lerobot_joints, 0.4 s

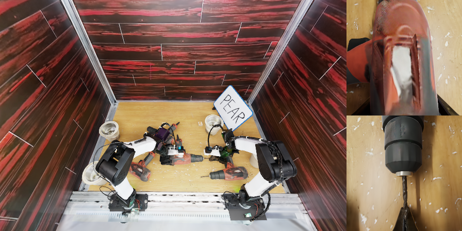R joints 9 94 42 -34 -35 -77, 227 -168 14, -6 58 -81, 100 0 -8, 3. L joints -32 96 51 -31 28 56, 226 72 35, -7 -50 -86, -100 4 6, 69. Camera -134 62 897, 63 0 -78, 0 -100 -1
{"right_j1.pos": 8.7, "right_j2.pos": 94.1, "right_j3.pos": 41.7, "right_j4.pos": -33.6, "right_j5.pos": -35.3, "right_j6.pos": -77.4, "right_grip.pos": 3, "left_j1.pos": -32.0, "left_j2.pos": 95.7, "left_j3.pos": 50.8, "left_j4.pos": -30.9, "left_j5.pos": 27.9, "left_j6.pos": 56.0, "left_grip.pos": 73}

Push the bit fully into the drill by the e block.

{"right_j1.pos": 15.0, "right_j2.pos": 96.6, "right_j3.pos": 41.0, "right_j4.pos": -31.3, "right_j5.pos": -34.6, "right_j6.pos": -74.8, "right_grip.pos": 0, "left_j1.pos": -35.1, "left_j2.pos": 99.4, "left_j3.pos": 49.0, "left_j4.pos": -26.2, "left_j5.pos": 29.2, "left_j6.pos": 55.7, "left_grip.pos": 30}
